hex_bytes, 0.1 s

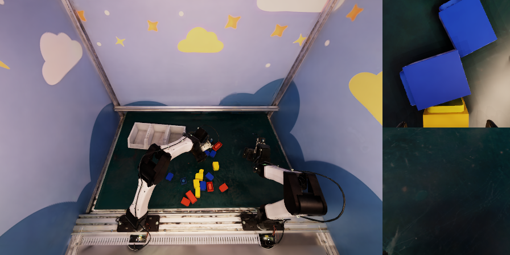R 393 845 486, 20 62 76, 97 2 -26, 97. L 60 875 475, 28 95 16, 49 0 -87, 64. Camera 908, 0 78 63, 100 0 0

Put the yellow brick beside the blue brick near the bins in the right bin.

8008008008008008000167F37F57FE8117F47EC56F
